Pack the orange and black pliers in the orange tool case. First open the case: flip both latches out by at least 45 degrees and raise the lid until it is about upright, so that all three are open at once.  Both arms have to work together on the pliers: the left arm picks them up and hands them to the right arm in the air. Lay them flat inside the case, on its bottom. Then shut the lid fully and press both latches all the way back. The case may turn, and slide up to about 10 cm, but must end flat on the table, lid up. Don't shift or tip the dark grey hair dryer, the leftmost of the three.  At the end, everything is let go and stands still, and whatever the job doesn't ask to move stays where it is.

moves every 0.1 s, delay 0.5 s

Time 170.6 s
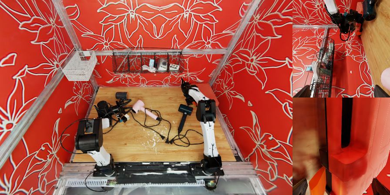C549 R614711421568572515572431503087 L473669383590501543500600499085

R501499500501500499494
R501499499500500499494
R501499499500500499494
R501498500500500499494
R501498500500500500494
R501498500500500500494
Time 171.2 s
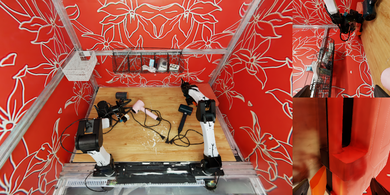C549 R613711421568572515572431503082 L473669383590501543500600499085

R501499500500500500494
R501499500500500500494
R501499500500500500494
R502499500500500500494
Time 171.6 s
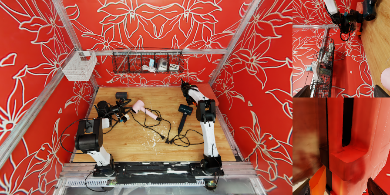C549 R614711420569571514572430504073 L473669383590501543500600499085

R502499500500500500494
R501499500500500500494
R501499500500500500494
R500499500500500500494
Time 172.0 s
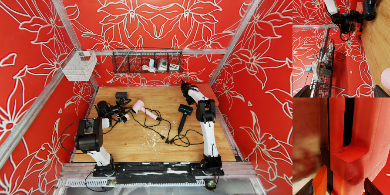C549 R613711420569571514572430504064 L473669383590501543500600499085

R500499500500500500494
R500499500500500500494
R501498500500500500494
R500499500500500500494
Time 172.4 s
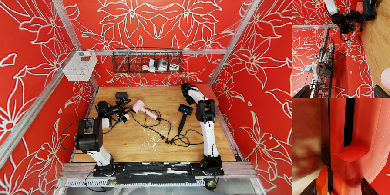C549 R613711420569571514572430504056 L473669383590501543500600499085

R500500500500500500494
R500500500500500500494
R500501500500500500494
R499502500500500501494
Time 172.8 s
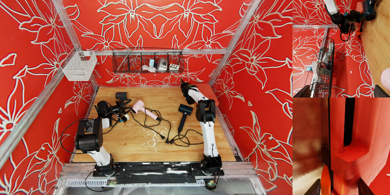C549 R613711420569571515572430504047 L473669383590501543500600499085

R499502500500500501494
R499503500500500501494
R498504500
R498504500
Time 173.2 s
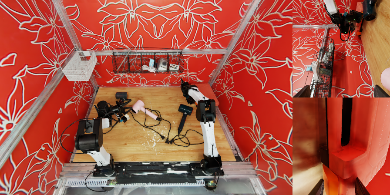C549 R613711420569571515571430504039 L473669383590501543500600499085

R499504500
R499504500
R499504500
R498504500
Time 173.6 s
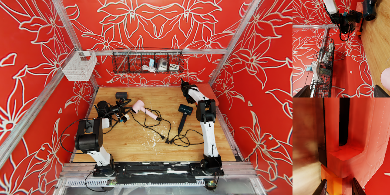C549 R613710420570570515571429503032 L473669383590501543500600499085

R499504500
R499504500
R499504500
R498504500
R499503500
R499503500
R500503500
R499503500
R499503499
R499503500
R500503500
R500502499
R499502500
R499502500
R499502500
R500502500499500500495
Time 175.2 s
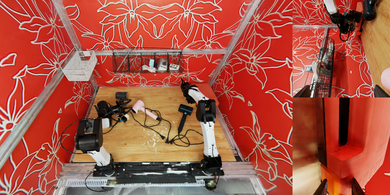C549 R613710421569570515571429503031 L473669383590501543500600499085

R500502500499500500495
R499502500499500501495
R499503500
R499503499
R500503499
R500503499
R500503499
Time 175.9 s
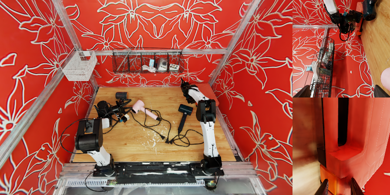C549 R614710421570570515571429503028 L473669383590501543500600499085

R500503499
R500503499
R500503499
R500503499
R500503500
R500503499
R500503500
R500503500
R500503499
R500503499
R500503499
R500502499
R500502500
R500502500500500500529
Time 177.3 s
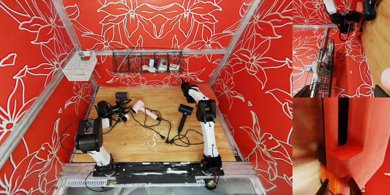C549 R613710421569571515571430503027 L473669383590501543500600499085

R500502500500500500529
R502500500500500498516
R506494500501500497500
R505494500
R505494500
R505494500
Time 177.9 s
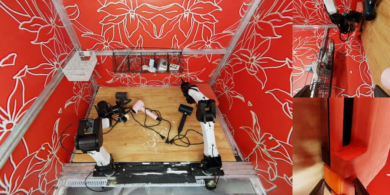C549 R612711421567572515573432504047 L473669383590501543500600499085

R505494500
R501487500
R497481500
R493474500502500501500
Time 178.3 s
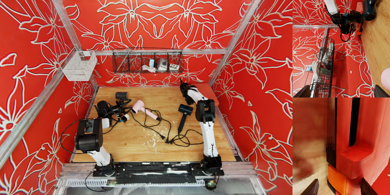C549 R612712420568572515572431505055 L473669383590501543500600499085

R490468501504500503500
R490463500507498506500
R491457500510497510500
R492450500514495515500
R490445503517493519500
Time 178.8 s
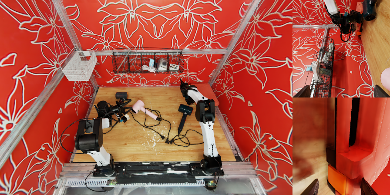C549 R611712420568572515572431505055 L473669383590501543500600499085

R493440508521493520500
R493439512523493520500
R492441512523492520500
R489444511523491520500
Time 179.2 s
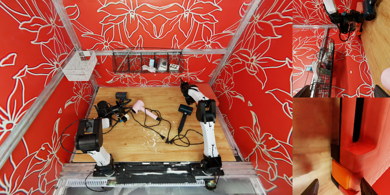C549 R609711418562577515578437506055 L473669383590501543500600499085

R488444511523491521500
R488442511523491521500
R491447512520492514500
R492454512516494507500
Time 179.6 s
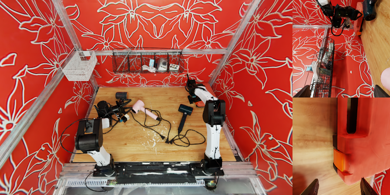C549 R608704416543587524589455503055 L473669383590501543500600499085

R493461511513495502500
R495465508511497499500
R497466507510498498500
R499464506510498497500
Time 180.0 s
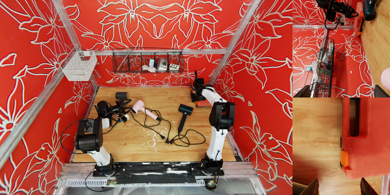C549 R606698416521591537597477502055 L473669383590501543500600499085

R499465506509498497500
R499471505508499497500
R499484504505500498500
R501495503
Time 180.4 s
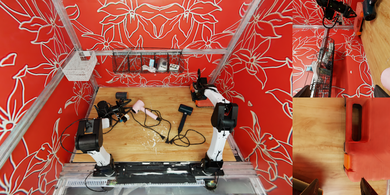C549 R605696417514590541599483503055 L473669383590501543500600499085

R502501502
R502502501
R502502501
R501502501
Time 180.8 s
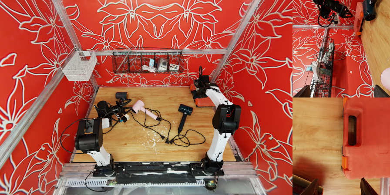C549 R605687418514586548598482504055 L473669383590501543500600499085

R501503500
R500504500
R500504500
R500504500
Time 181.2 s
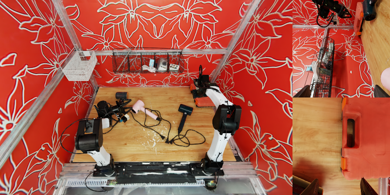C549 R605686418515585550598481503055 L473669383590501543500600499085

R500504500
R500504500
R500504500
R500504499
R500504499
R500503499
R500503499
R500502499
hold
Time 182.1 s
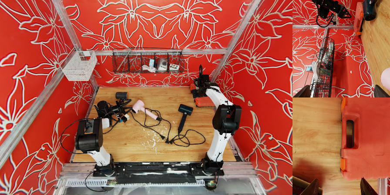C549 R605686419515585550598480503055 L473669383590501543500600499085

hold
hold
hold
hold
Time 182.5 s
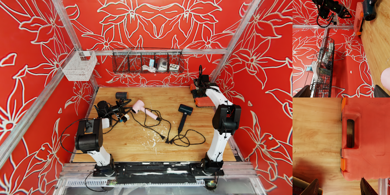C549 R605687419515585550598480503055 L473669383590501543500600499085

done
